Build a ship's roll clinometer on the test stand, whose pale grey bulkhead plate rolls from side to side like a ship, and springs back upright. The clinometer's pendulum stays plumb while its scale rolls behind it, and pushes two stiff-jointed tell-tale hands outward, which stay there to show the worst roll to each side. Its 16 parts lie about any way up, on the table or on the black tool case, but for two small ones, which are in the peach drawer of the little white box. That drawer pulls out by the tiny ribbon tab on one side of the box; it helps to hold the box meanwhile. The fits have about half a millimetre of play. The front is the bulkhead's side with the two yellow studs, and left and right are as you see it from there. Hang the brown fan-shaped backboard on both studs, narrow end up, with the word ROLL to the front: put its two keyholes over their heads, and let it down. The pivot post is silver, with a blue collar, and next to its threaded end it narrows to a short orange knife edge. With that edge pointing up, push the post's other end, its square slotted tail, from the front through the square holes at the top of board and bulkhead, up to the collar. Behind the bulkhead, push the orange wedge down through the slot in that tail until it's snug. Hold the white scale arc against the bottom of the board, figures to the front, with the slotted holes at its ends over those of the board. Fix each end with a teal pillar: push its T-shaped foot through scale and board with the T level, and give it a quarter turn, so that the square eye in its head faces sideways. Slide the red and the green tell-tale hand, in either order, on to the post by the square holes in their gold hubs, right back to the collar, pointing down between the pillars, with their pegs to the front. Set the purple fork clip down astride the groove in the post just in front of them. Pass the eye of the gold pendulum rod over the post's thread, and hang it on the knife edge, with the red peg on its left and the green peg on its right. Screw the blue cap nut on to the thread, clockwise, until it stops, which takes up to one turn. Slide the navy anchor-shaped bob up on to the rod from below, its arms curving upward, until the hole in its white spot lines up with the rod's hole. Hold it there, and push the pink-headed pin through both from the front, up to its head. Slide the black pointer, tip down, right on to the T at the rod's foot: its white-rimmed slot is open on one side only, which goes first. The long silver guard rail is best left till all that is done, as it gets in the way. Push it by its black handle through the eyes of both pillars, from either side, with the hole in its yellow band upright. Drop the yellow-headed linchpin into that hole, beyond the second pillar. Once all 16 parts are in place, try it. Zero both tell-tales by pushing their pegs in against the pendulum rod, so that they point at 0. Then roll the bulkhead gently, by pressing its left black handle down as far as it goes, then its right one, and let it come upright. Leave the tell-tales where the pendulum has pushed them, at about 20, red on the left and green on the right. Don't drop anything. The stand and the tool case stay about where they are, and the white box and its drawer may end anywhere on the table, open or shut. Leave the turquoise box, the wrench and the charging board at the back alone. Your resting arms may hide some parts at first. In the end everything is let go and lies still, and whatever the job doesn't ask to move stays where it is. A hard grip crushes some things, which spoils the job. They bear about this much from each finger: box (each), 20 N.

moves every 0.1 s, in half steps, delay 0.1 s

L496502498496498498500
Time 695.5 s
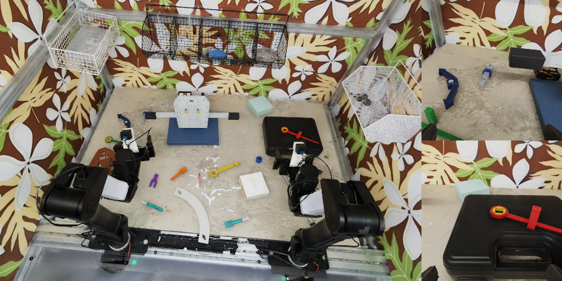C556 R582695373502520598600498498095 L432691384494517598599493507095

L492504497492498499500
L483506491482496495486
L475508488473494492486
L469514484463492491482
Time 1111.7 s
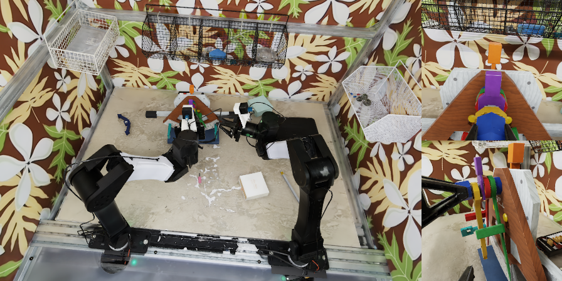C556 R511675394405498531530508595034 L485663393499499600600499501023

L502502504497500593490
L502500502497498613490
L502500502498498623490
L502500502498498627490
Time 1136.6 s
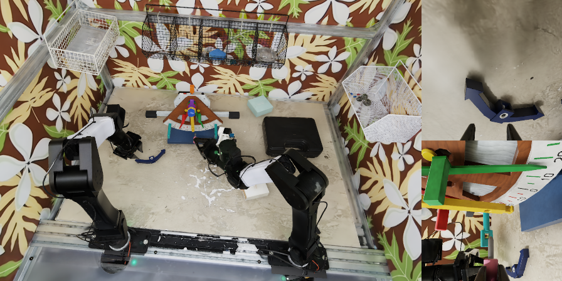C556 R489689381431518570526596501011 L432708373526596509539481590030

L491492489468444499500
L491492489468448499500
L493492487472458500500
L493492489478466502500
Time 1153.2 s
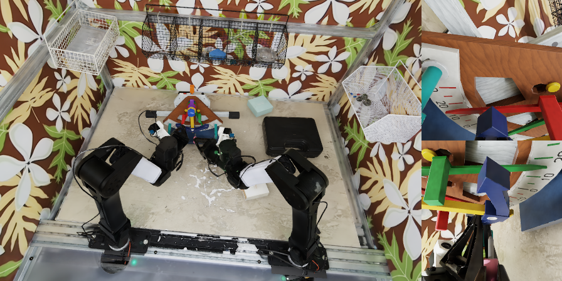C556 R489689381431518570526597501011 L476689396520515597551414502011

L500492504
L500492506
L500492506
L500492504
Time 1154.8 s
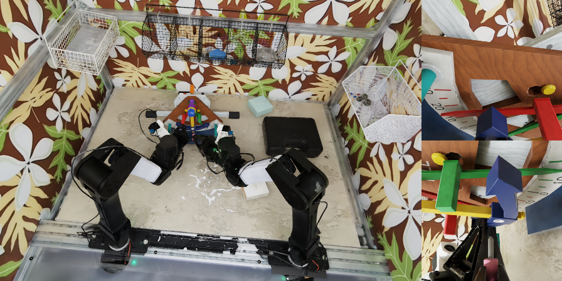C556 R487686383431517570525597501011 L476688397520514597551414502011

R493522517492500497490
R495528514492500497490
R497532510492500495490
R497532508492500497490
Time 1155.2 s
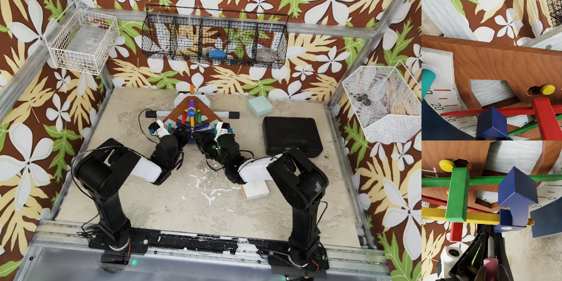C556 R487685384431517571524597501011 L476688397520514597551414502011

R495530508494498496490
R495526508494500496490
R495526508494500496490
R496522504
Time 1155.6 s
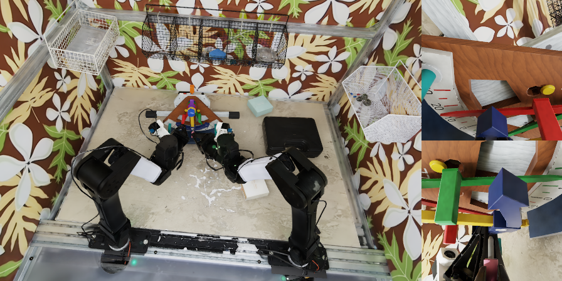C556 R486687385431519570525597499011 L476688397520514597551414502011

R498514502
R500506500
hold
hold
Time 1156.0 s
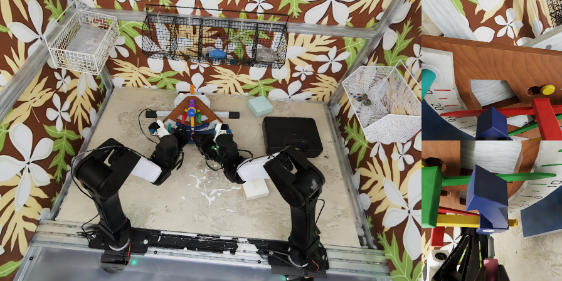C556 R486689385431521570526596497011 L476688397520514597551414502011

hold
R498496502
R496496502
R496496504
R498500504
R498504504
R500506506
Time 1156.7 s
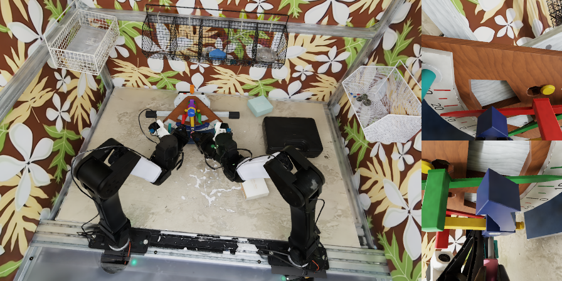C556 R486688386431520570526597498011 L476688397520514597551414502011

R500504506
R500502506
R500502504
hold
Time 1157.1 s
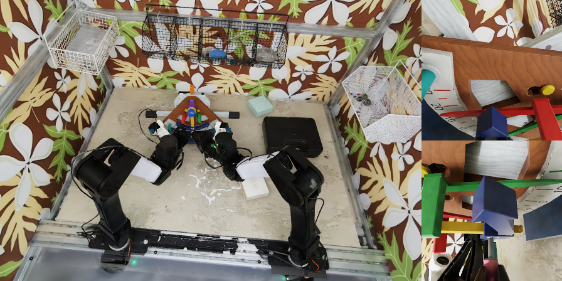C556 R486688387431520570526597497011 L476688397520514597551414502011

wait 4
R500502502
R500502504
R501502508
R501500508
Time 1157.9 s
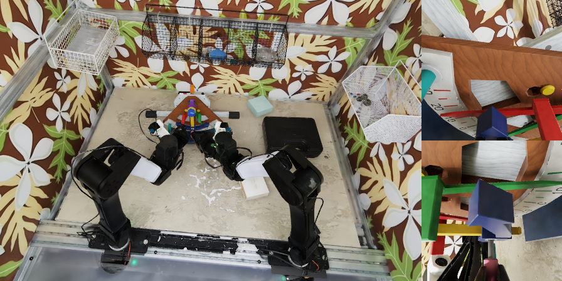C556 R486689388431521570526597497011 L476688397520514597551414502011

R501500508
R500500506
R499500508
R500500506
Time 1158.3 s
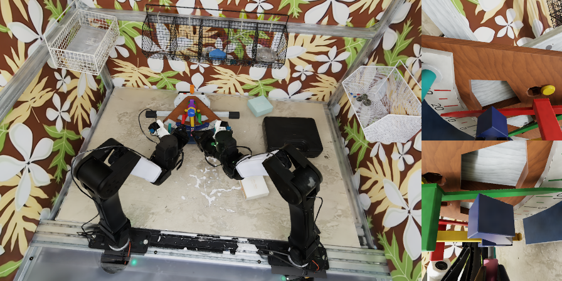C556 R486689389431520570526597497011 L476688397520514597551414502011

hold
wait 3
R500500502
R500500506
R499500508
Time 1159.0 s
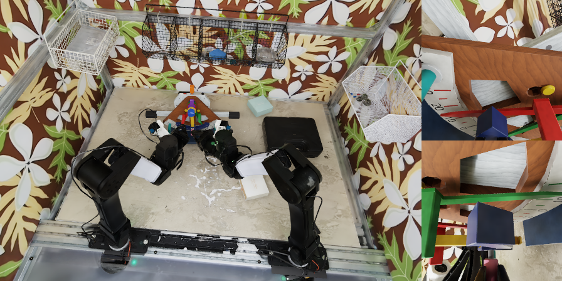C556 R486689390431521570526597497011 L476688397520514597551414502011

R499500510
R501500508
R501500508
R500500506
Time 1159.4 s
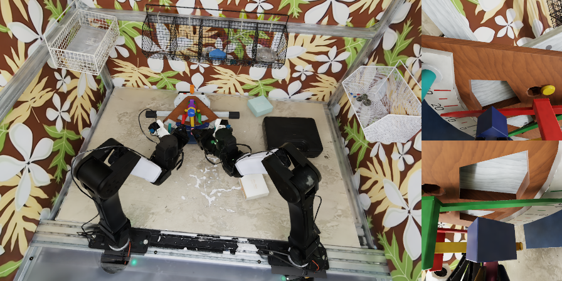C556 R486689391431521570526597497011 L476688397520514597551414502011

R498500504
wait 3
R500500502
R500500504
R500500504
R500500506
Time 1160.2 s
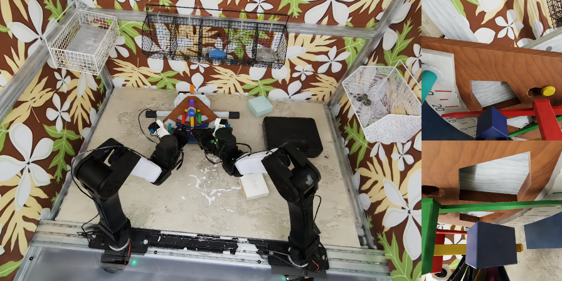C556 R485689391431521569526597497011 L476688397519514597551414503011

R502500506
R502500504
R502500504
R504500504
R504500504
R502500504
R502500504
R502500504
R504500504
R504500504
R504500504
R504500502
R502500502
R500500500 L502500500500502500514
R498500498500500500490 L502500500500502500512
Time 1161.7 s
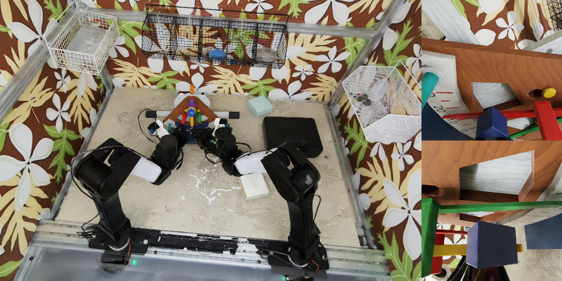C556 R485689392431521569526597497011 L475688397519514597550414503012

R496500496500498500514 L502500500500502500510
R491500491500496500510 L492512501496496502500
R493500489500496500508 L490510497496496502500
R497498486 L489510491496494502500
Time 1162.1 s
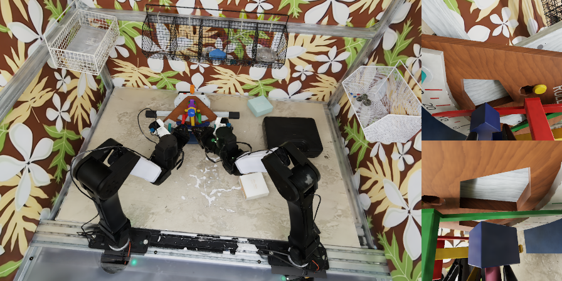C556 R487689393432520570526597497021 L477686397522512597549413500022

R508496473 L484506471496494502500
R519492460 L480504451496494502500
R537490439500494496500 L479504436498498506500
R552478426500492496500 L483504433499500510500
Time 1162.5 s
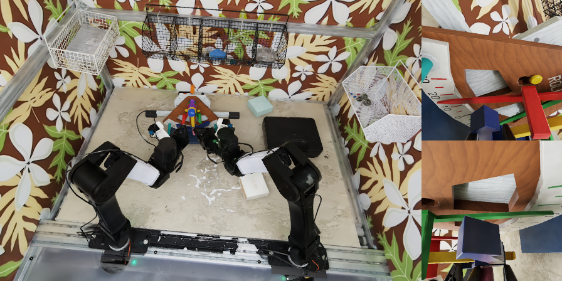C556 R489689391432521570527596497021 L477686390525513596549413500022

R543482438500494496500 L482506453499498510500
R545492440499488488500 L489516467497502518500
R545498436499482482500 L494538472494506529500
R558504423496478474500 L503552468493512537500
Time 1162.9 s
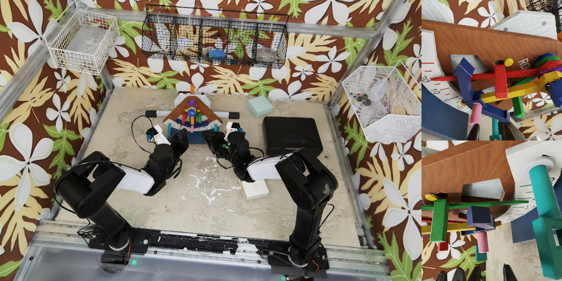C556 R500689385434526570532594495021 L478681384529509595548413494022

R539498437497480482500 L500552472493510533500
R535504433496478478500 L506552473493512535500
R538518425494474474500 L508552473493516537500
R555526415491472469500 L514554469491520539500
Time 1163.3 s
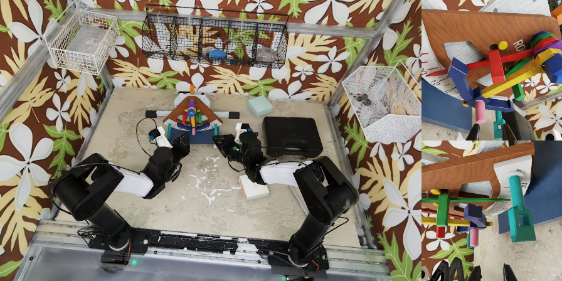C556 R509689379434534567543590497021 L482682381536510593555418487022

R563524415491472467500 L515558467491522541500
R561524415491472467500 L517562466491522543500
R559532409489470465500 L519566464492524545500
R561540407487470465500 L517568464490524545505
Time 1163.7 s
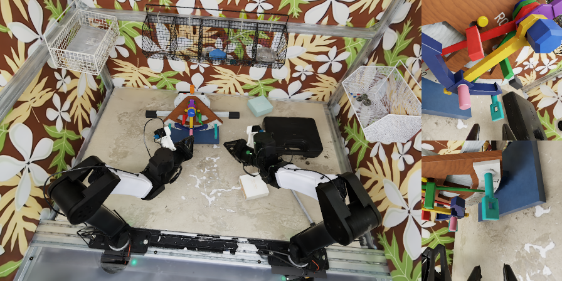C556 R523689372437547562559581499021 L487683377548514587563426477023

R563542405485470465500 L515566465492524545505
R562544403485470465500 L515564465492524545500
R536538419486474475500 L508560473491516537500
R535538417486472477500 L508558475493516537500
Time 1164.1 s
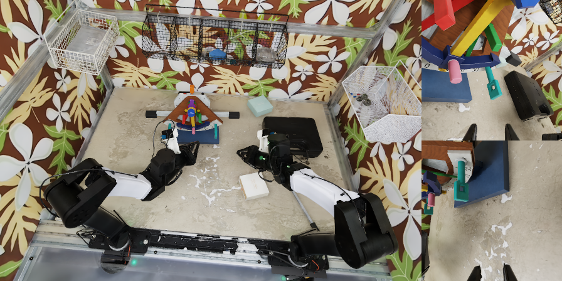C556 R534691365441558557570571501021 L491685373555520581568434469027

R541538414486472475500 L510556475493518537500
R557534411486472473500 L516554473495520539500
R536524423488476481500 L510544479495514533500
R534528421488474479500 L513540481497516532500
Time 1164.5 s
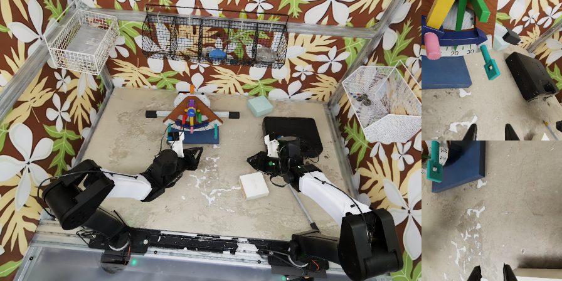C556 R544694359447568551579561503021 L495689369561526575571441462027

R538528419488474477500 L513542481497518534500
R553526415488474475500 L516544477497520536500
R534518429491478483500 L509542481497514532500
R532520427489476483500 L508542479497516532500
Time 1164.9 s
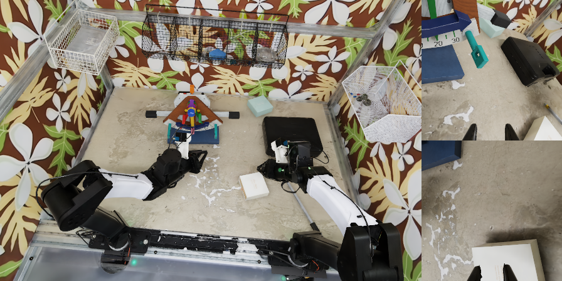C556 R553698351453576545587550505021 L499690366566531568572448454027

R538518425490474479500 L508544479497518534500
R554518421490474475500 L514544475497522536500
R533510435493478483500 L509540481497516532500
R533512435493476483500 L508542479497516532500
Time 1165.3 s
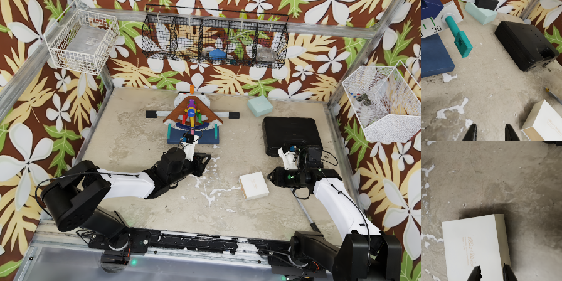C556 R563700344460583539592539509021 L503691363570537561571456446027

R539512433492474479500 L508546477497518534500
R554512429492476475500 L512546473499522538500
R531508441493478483500 L504544480499516532500
R531508439493476483500 L504548480497516534500
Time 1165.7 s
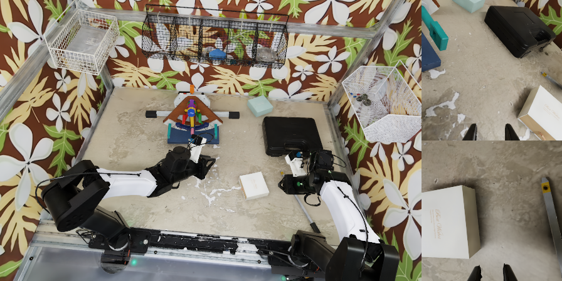C556 R573702337469589534595528514021 L507691360572542555569463438027

R537510437492474479500 L506552477497518536500
R553510432492476475500 L512554473497522538500
R530508443495478482500 L504554480497516534500
R529512441493476483500 L500562478495516537500
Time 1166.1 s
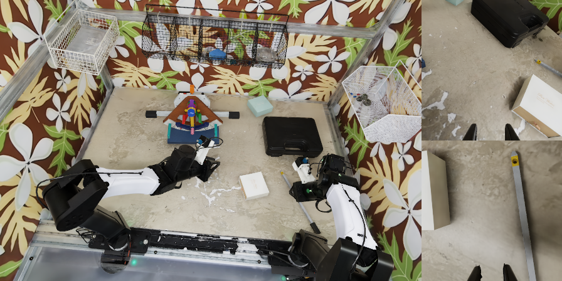C556 R583703331479593530597515519021 L511691356574547548565470430027

R533514437490474481500 L502564478495518539500
R549518430490476477500 L508560475495522541500
R525518440491478485500 L502556480495516537500
R514518445489476489500 L506560471495520541500
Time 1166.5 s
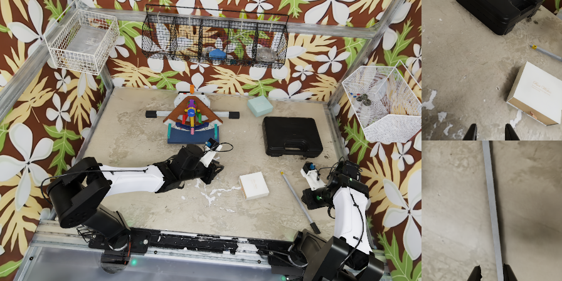C556 R593704325491596528597502524021 L515693354574554541560476424027

R504522448487478491500 L509568465498526548500
R494520456490482497500 L519572458498534552500
R483518465492486503500 L519572456499538556500
R472514474495490506500 L512574455499538556500
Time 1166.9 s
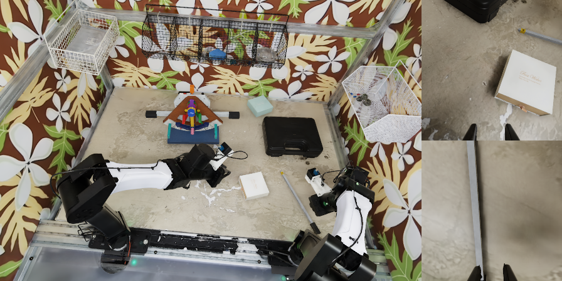C556 R598705321496597525595496531021 L522695349571563531550486415027

R468514478495492508500 L505572457499534556500
R468514478495496510500 L491570465496528550500
R468514478495496510500 L485568469496524546500
R473510484497496510500 L480566476497520542500
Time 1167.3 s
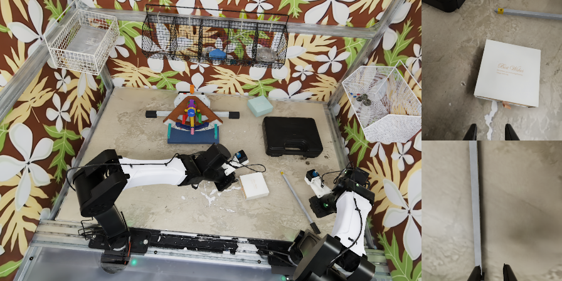C556 R597706320496597523594496533021 L528697344565573521537494407027

R479506492499498508500 L482564475497518538500
R486502499500498506500 L482560477497514536500
R492500501 L482556481497512534500
R496500502 L483554483497512532500
